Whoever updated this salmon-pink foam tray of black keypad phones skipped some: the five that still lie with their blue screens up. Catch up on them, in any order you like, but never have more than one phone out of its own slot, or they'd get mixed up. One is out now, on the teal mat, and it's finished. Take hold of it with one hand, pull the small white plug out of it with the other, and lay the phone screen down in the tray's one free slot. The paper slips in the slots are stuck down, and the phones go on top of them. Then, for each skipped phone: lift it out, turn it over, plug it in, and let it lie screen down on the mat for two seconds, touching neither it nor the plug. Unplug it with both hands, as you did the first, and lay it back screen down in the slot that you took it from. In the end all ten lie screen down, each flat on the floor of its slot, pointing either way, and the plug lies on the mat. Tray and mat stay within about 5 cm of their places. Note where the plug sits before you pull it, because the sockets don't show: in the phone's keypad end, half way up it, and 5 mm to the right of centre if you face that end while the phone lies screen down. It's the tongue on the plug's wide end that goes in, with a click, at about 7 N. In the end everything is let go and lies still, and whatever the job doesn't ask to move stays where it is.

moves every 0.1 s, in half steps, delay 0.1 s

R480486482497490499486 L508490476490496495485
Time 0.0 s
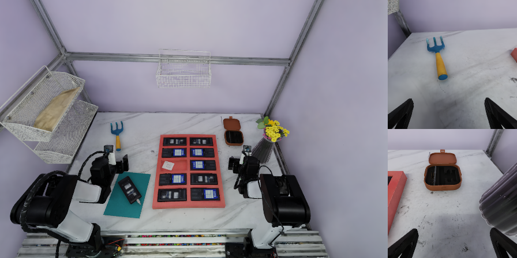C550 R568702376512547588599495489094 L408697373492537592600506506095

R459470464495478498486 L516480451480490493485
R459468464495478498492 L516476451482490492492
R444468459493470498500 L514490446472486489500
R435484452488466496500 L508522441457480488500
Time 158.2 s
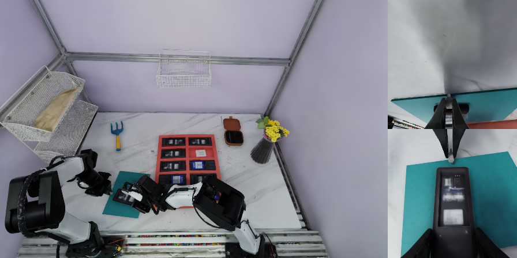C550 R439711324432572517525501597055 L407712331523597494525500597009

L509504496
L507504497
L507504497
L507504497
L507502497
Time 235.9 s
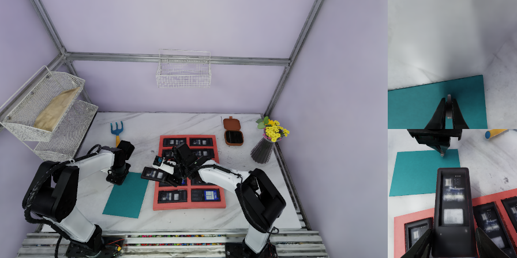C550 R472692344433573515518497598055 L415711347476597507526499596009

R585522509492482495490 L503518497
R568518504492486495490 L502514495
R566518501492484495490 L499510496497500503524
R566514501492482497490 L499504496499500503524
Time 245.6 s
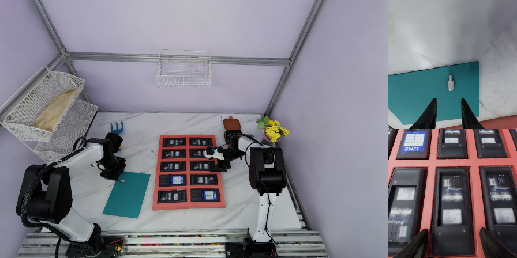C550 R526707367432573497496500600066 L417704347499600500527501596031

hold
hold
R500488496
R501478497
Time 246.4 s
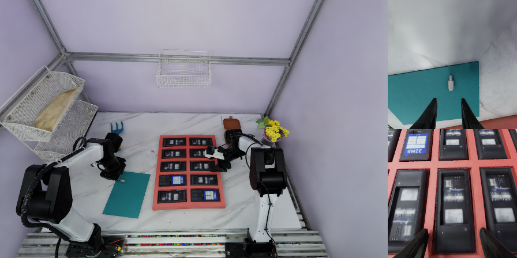C550 R526705367432574497497501600066 L417704347499600500527501596031

R490460446502498495500
R485474420499500492500
R484488429497498493500
R483492438501500491500
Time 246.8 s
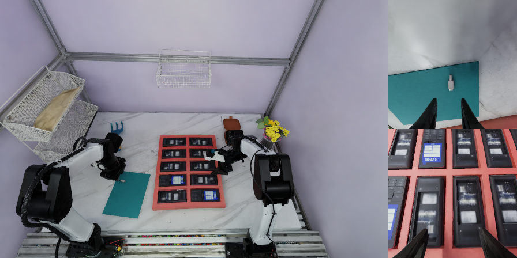C550 R525699358434575497496501600066 L417704347499600500527501596031

R486498439503500492500
R487500432501500491500
R485494433503500492500
R484494442505500492500
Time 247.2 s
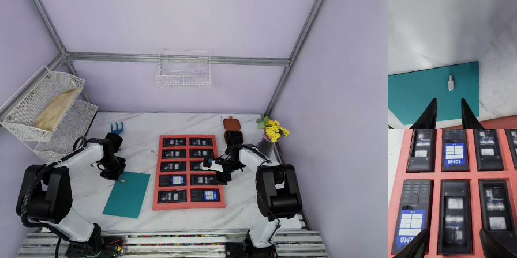C550 R523699346438578496496502600066 L417704347499600500527501596031

R487498443503502492500
R489498459502502495500
R492498469502502495500
R493500475
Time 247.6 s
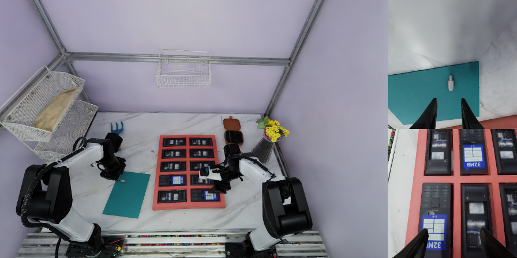C550 R521699336440580496496501600066 L417704347499600500527501596031

R493500475
R492498479
R494498483503500497500
R494498485
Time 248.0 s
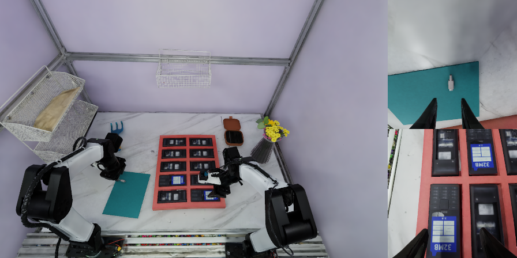C550 R521699332442581497496501600066 L417704347499600500527501596031

R494498485
R494498485
R495498487
R495498493
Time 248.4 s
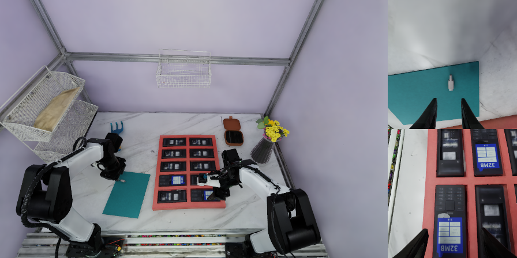C550 R520699329443582497497501600066 L417704347499600500527501596031

R497498499
hold
hold
hold
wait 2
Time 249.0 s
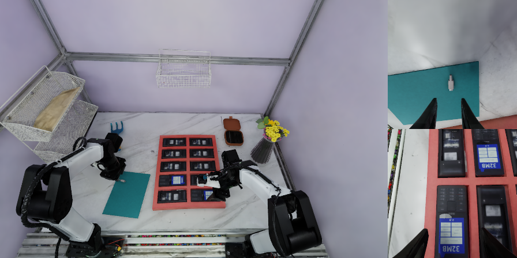C550 R520699329443582497497501600066 L417704347499600500527501596031

hold
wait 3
R500514500
R501526497
R501526497
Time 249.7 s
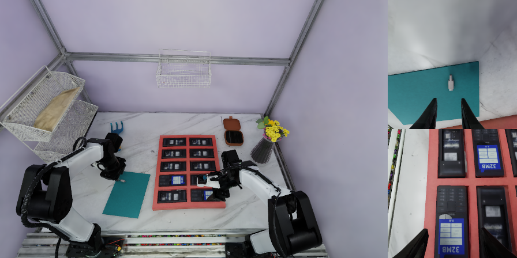C550 R520699329442582498496500600066 L417704347499600500527501596031

R501526502
R500524506
R500528504
R501528502
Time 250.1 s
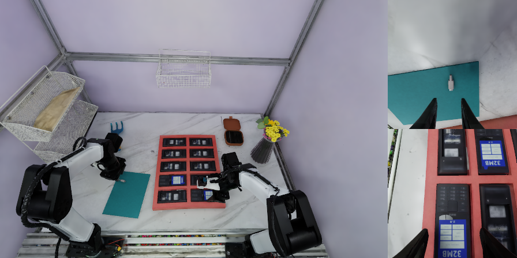C550 R520702328442582499496499600066 L417704347499600500527501596031

R501528502
R501528502
R501526502
R501520502
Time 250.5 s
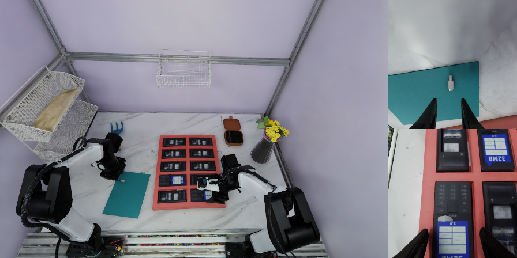C550 R520705328442582499496499600066 L417704347499600500527501596031

R501514502
R501512502
R502512499
R501510497
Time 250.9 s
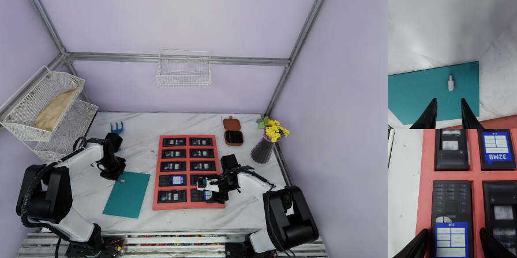C550 R520706329442582499496499600066 L417704347499600500527501596031

R502506499
R501506497
R502506499
R502506499
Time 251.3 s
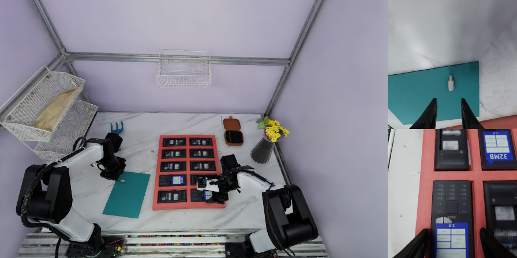C550 R520707329442581498496499600066 L417704347499600500527501596031

R502506499
R504506500499502496474
R504506500499502496474
R505506502500502496485
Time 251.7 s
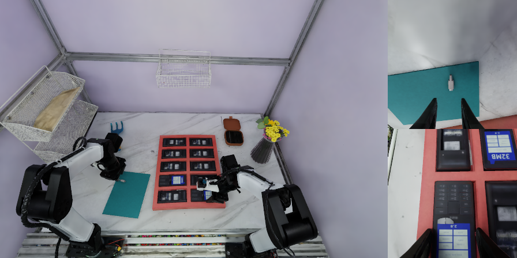C550 R520707328442581497496501600055 L417704347499600500527501596031

R503504503500502496487
R503504503500500496487
R503504503501500497487
R503504503
R504504505
R503504503
R503504503
R503496503
R503488503
R504478505
R504470505
R502468506
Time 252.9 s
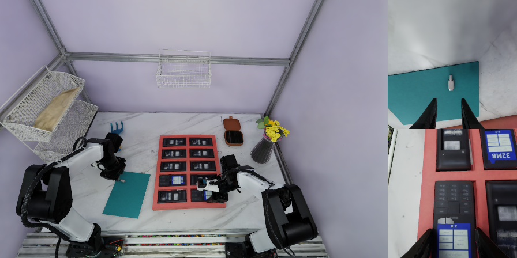C550 R520707328442582497497502600054 L417704347499600500527501596031

R500464504
R498460505
R498456505
R496456506503502503490
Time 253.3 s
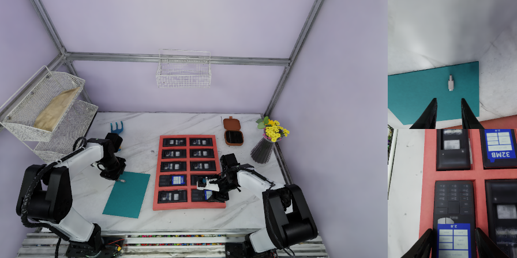C550 R520706328444583496497503600054 L417704347499600500527501596031

R495454504505500502490
R495452504506500504490
R495458504506500504490
R493462505504500505490
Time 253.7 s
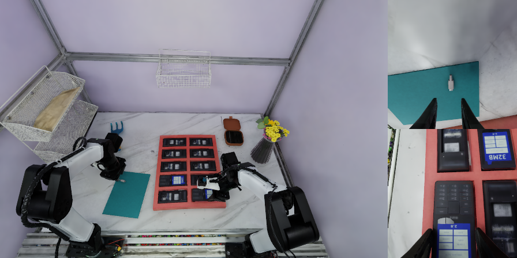C550 R521703328445583496497503600054 L417704347499600500527501596031

R493468505504500505490
R493468505504500505490
R493470505507500506490
R491470505507500506490
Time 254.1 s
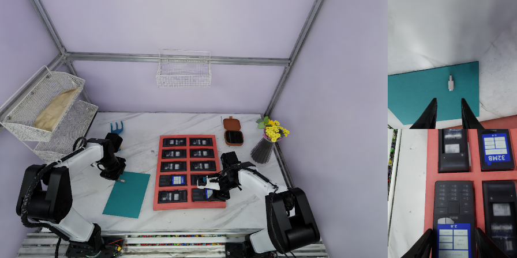C550 R521702328445583496497503600054 L417704347499600500527501596031

R492474507507500506490
R493482505
R496492500
R496496495
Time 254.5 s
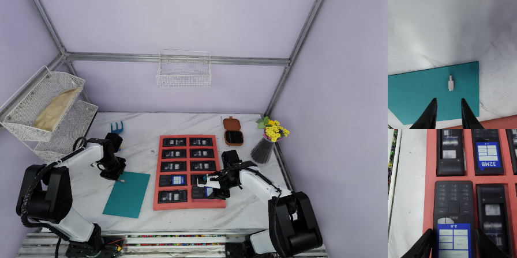C550 R521699329444583499497499600054 L417704347499600500527501596031

R497496497
R497498499
hold
hold
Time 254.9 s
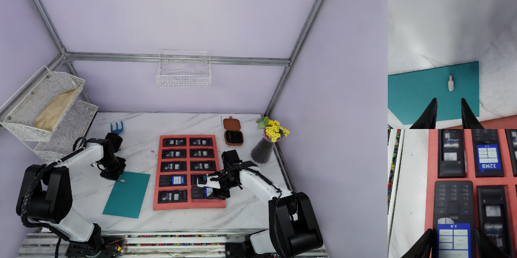C550 R520699329443582498497500600054 L417704347499600500527501596031

hold
hold
R488492502493508505490
R476482505487518511490
R466474506482524515490 L500498500
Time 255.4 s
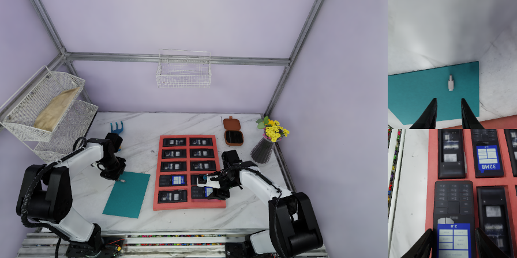C550 R520698328442581498499502600054 L417704347499600500527501596031

R459468511481528518490
R453460516481532522490
R448454520478536526490
R444450521473536530490
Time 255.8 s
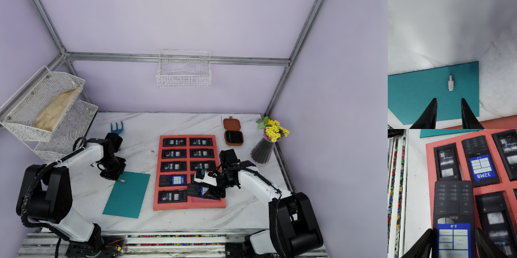C550 R514695328436576497512514598054 L417704347499600500527501596031

R440448523472536532490
R440446523468534535490 L510484498511502494540
R440446523468534535490 L522470496521506488540
R440444523467530536490 L534452494535512478540
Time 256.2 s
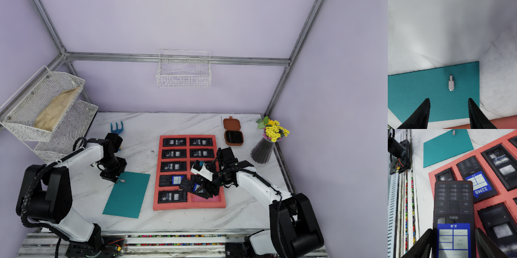C550 R507689330425566498525532591054 L417704346500600500527500596060

R440444523465528537490 L545434500546516474521
R439444521463524538490 L553428504551518470512
R440446523463522538490 L558430506553520469500
R441450520460520536490 L560434505550522468500
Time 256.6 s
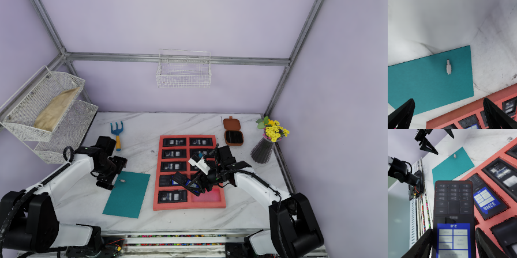C550 R499681332415553498530553579054 L420695343509598519530479593091

R441454520458518535490 L562432505552522468500
R443460519455514534490 L562428506554522467500
R445464519455512534490 L565426508554524469500
R447464518454510532490 L563422508556524468500
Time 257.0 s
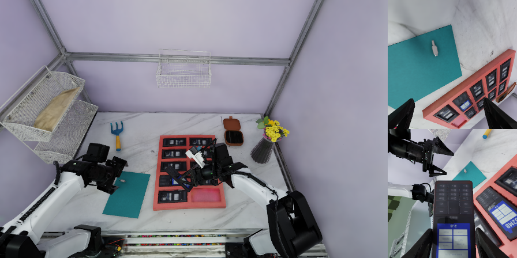C550 R490674333407537496526573563054 L427687341524589538532455583091

R447462518456508531490 L563420508556524468500
R448458520460504530490 L563418508558524467500
R449458519462504529490 L565412508558524467500
R449458519461502527490 L565410508558522465500
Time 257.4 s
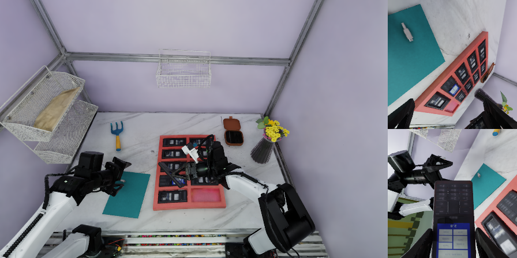C550 R483669335403522491516589542054 L434679339539574555532434567091

R451456518463502527490 L562406506559522465500
R451454518462500525490 L562402505559522465500
R450450521462500525490 L561398503561522464500
R448442522464498524490 L563392502563522463500
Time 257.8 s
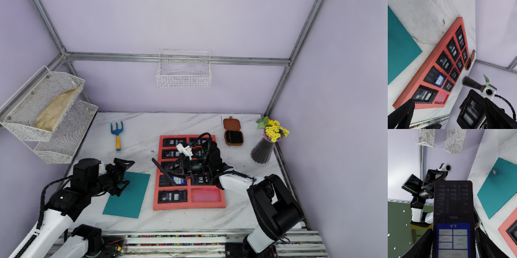C550 R476665336401510487507598520054 L441671338552555566527416548091

R447434524465498526490 L561390498563522463500
R451434523469498525490 L559394503560518467500
R454438520469498525490 L557400509554516469500
R468454518481502518490 L553412521546512474500
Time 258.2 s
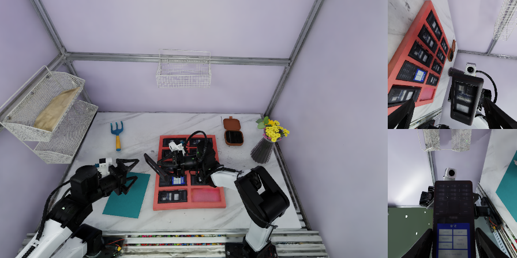C550 R468659337402498482499600497054 L449663337564532569519405526091

R482466515492504514490 L545424530537506480500
R492476514500508511490 L532436528530502484500
R495482515505508509490 L526444524525502486500
R493486515508508510490 L521444522525500486500
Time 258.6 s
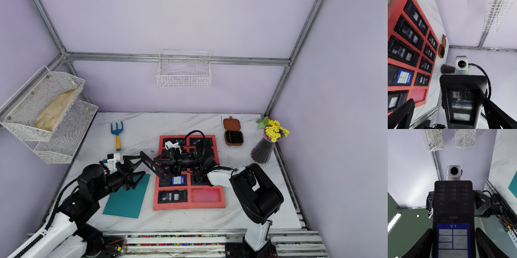C550 R466656337402494480496599488054 L455660341569523569515403518091

R493488515508508510490 L522448519522502490500
R493490515507508508490 L523450515522502490500
R496496512506508504490 L517448511520502490500
R497492508506506504490 L516446509519502488500
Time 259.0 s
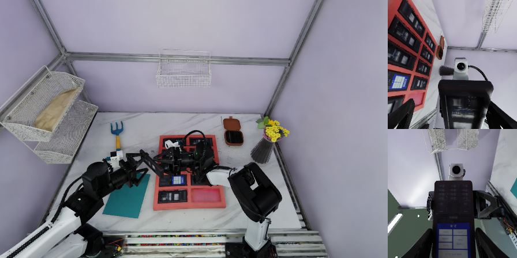C550 R465655338402492481494599489054 L458660344568522570514402516091

R497492503506504504490 L519448510519502488500
R498494501 L521450511518504491500
L521452509518504491500
L515452505516504492500
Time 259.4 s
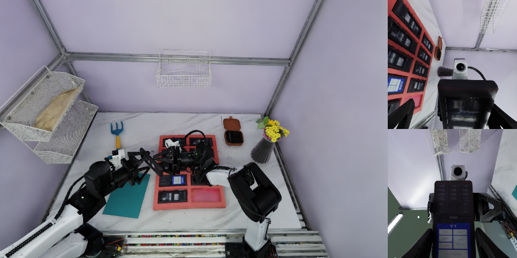C550 R465654339402490484492599490054 L459660345568520570513402515092

L511452502516504492500
L509456501514504492500
L508458499514504492500
L508458499514502492460
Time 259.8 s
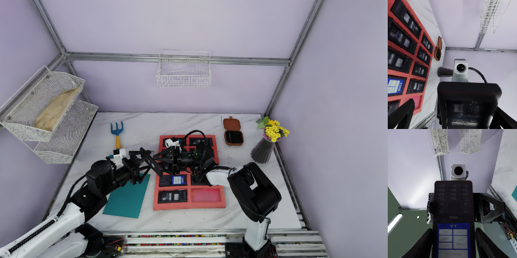C550 R465654340402490484491599491054 L460660346568519570513402515092

L508460499512502493460
L506476498507502497466
L503494497502502499485
L503494497502502499486
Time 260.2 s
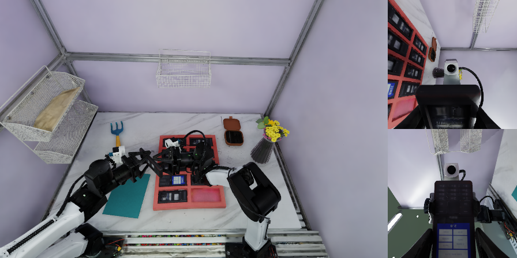C550 R465654339402490483491599492054 L460655347569514571510401510055

L503496497502502499486
L503494497
L503496497
L503496497
L503496497
L503496497
L501496497
L501496497
L501496497
L501496497
L501496497
L501496497
L501496497
L502496499
hold
L502496499
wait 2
R500500500499500498527
R500500500499500498527
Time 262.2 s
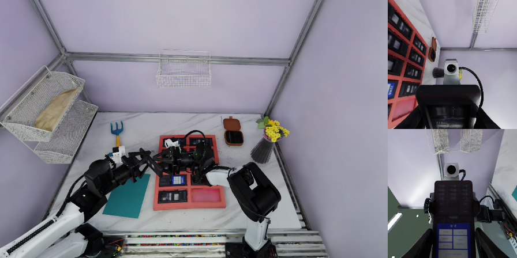C550 R465654339402490483491599492057 L461655346569514571510401509055

R500500500497500499520
L494498507500494500490
L491500510500492500490
L491500510500492500490
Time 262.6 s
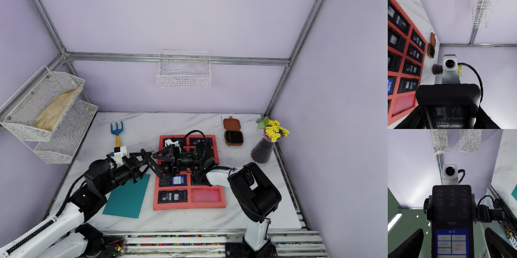C550 R465654339402491483492599491080 L462655345572513568510401509055

L491502510500492500490
L492502507500494500490
R511500511 L487500500
R520502520 L483500489
R526510522506500498500 L476508481495496504490
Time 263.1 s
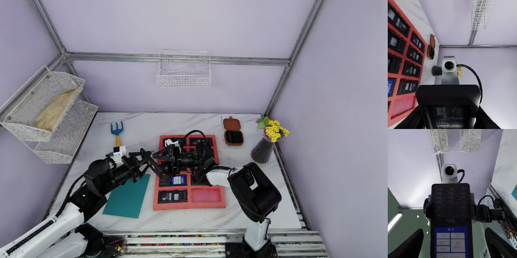C550 R465654339402491483492599491080 L461653345571512570510401508055

R527516522510500498500 L470522477486496508490
R517530506519500495500 L467550480471492515490
R510540492527502492500 L463570482459490522490
R500554478534504487500 L462580484450488527490
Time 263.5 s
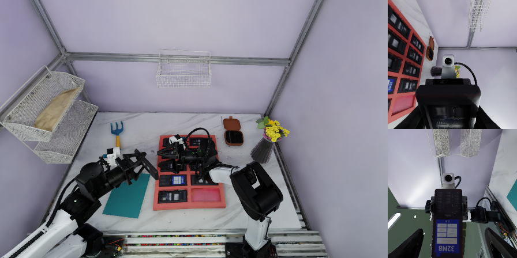C550 R469655343402492485492600497080 L457652342569514571510401510055

R499560468539506483500 L458588484447486531490
R496564467542508480500 L454596481444484532490
R490570463545508477500 L453602477440484533490
R490576463546506474500 L450602474440484533490
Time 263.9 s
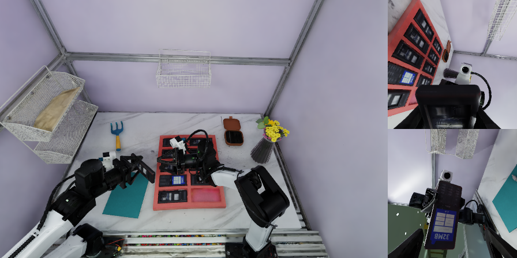C550 R469659339401500487498599516080 L452658341561535571519406529055

R493582464546506470500 L449598472440484533490
R495582465546506468500 L448602470438484534490
R497582465547504467500 L447600469440484533490
R498580467547502465500 L447594467440484533490
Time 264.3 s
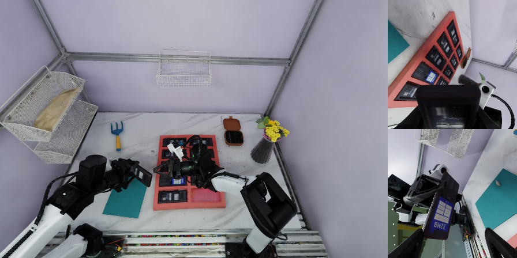C550 R467666334401514492510592539080 L446668339550558564528419552055

R499578468546500463500 L445590463442484533490
R501578468546498463500 L447586460442484533490
R503576467546498463500 L446586458442484533490
R503574469543496462500 L443584457440482533490
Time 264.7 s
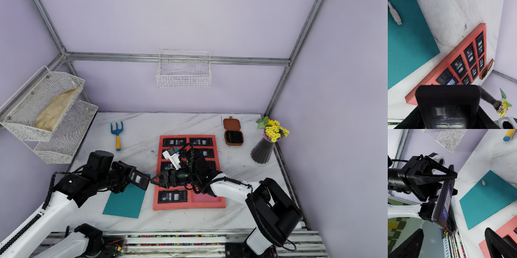C550 R465673330404529498522577559080 L440678337535579551533439572055

R505574468543494462500 L443580455441482531490
R506572472543492460500 L442576454441480531490
R506568472543490460500 L440576450441480531490
R506564472543490462500 L442574449441480531490
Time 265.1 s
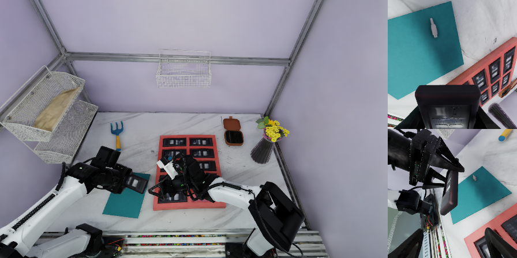C550 R464680325410544503531558575080 L434688336521592533534462586055

R505558474543488462500 L442570447441480531490
R504552477544486464500 L448570447447482529490
R505550479543484462500 L453570449452484525490
R502544482542484465500 L462570450462488519490
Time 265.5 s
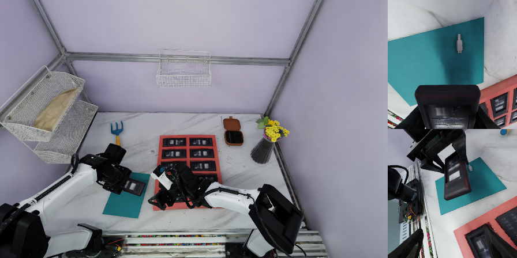C550 R464687321419557508534535587080 L428697334508599515531484594055

R501538487537484469500 L467568453470490516490
R502538489531488473500 L474562454475492512490
R503538492525490476500 L479556455476494511490
R503536490519490478500 L479550457479494508490
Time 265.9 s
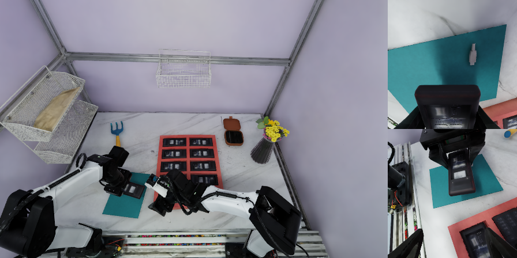C550 R464690318426565515531514594080 L426704334503600508529492595055

R501534491516492479500 L481546456479494508490
R501534491513492482500 L480544454479494508490
R501536491507494485500 L480540454479496508490
R502534493503494486500 L480540452479496508490
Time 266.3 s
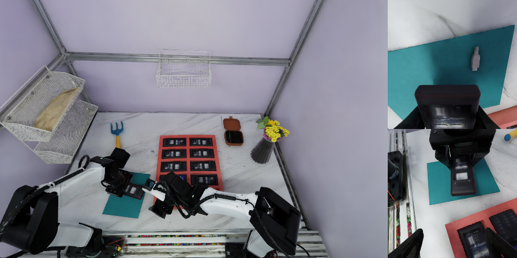C550 R464691317429568519528503596080 L426708334503600508529491595055

R502532493500496489500 L480540452479496508490
R500528494499496492500 L480540452478496508490
R499528492497496493500 L479536450478496508490
R499528492495496493500 L479530450478496508490
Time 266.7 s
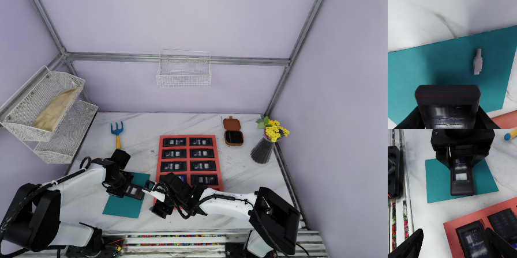C550 R464692318431569520527500596080 L426710334503600509529491595055

R499522492496498495500 L478526448478496508490
R498512494 L480524448478496508490
R499502496 L480524446478496508490
L480524446476496509490
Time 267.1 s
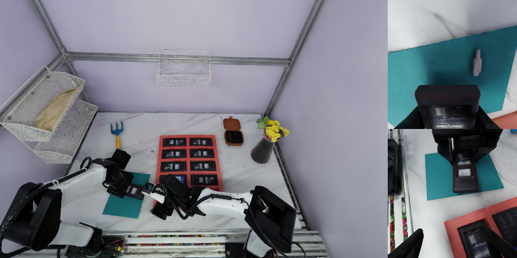C550 R464695317432571518526500596080 L426711334503600509529490595055

L482520451477496507490
L486512463482496504490
L491506476491498504490
L497502486494500502490
